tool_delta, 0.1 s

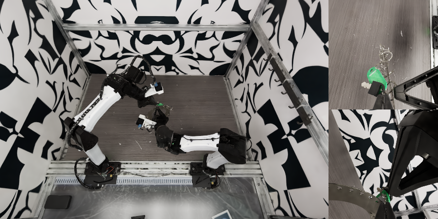R -24 697 434, -17 -1 99, 28 -96 4, 1. L -41 676 462, 66 75 6, 14 -4 -99, 2. Camera 964, 2 85 53, 100 -2 0

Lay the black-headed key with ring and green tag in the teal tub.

R499505496500500507499 L488493505504492500498
